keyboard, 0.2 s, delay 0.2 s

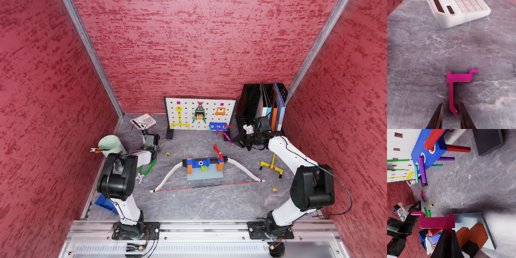R 225 716 505, -63 68 38, 63 73 -28, 5. L -256 834 542, -30 69 66, 91 1 41, 23. Camera 879, 1 77 63, 100 -2 0

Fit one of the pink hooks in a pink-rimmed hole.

R> a8 r23 w9 k5 e4 j5 x5
